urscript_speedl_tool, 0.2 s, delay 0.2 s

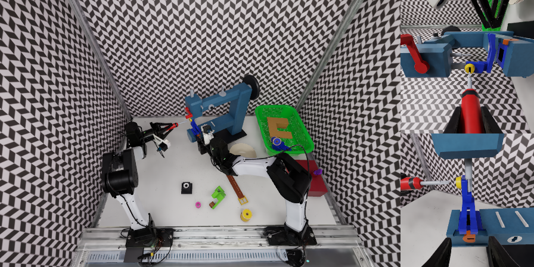R -4 698 545, -45 20 87, 89 1 46, 49. L -162 657 574, 88 -1 47, 0 100 1, 21. Camera 884, -1 78 63, 100 2 0

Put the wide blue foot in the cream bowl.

speedl(in_tool([-0.004, -0.005, 0.028, -0.01, 0.05, 0.02]), a=5) # right
rq_move(118) # right
speedl(in_tool([0.000, 0.000, 0.000, 0.00, 0.00, 0.00]), a=5) # left
rq_move(255) # left
